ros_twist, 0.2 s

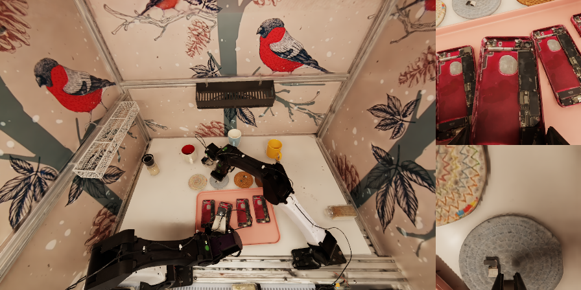R 410 54 35, 13 15 -98, 77 -64 0, 10. L 146 73 69, 67 -22 -71, -33 -94 -3, 66. Camera -104 80 863, 67 -4 -74, -11 -99 -4

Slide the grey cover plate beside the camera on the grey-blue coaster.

right_twist: {linear: {x: 0.035, y: -0.034, z: 0.003}, angular: {x: 0.00, y: 0.00, z: 0.00}}
right_gripper: {position: 0.010}
left_twist: {linear: {x: 0.123, y: -0.069, z: -0.046}, angular: {x: -0.13, y: -0.02, z: 0.60}}
left_gripper: {position: 0.025}
